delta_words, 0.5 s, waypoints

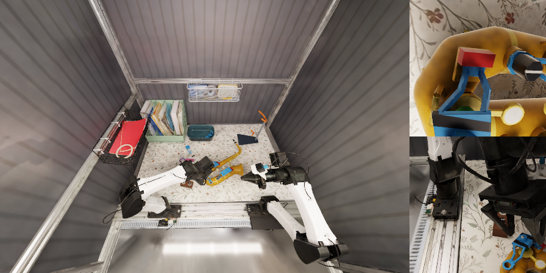R 187 598 222, -96 28 0, 0 2 100, 0. L 2 758 303, 29 91 29, 64 -41 65, 58. Camera 897, -1 77 63, 100 1 0

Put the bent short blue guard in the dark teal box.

R right 0 L left 2 down 26 away 4 tipnear 1 tipleft 2 open 1
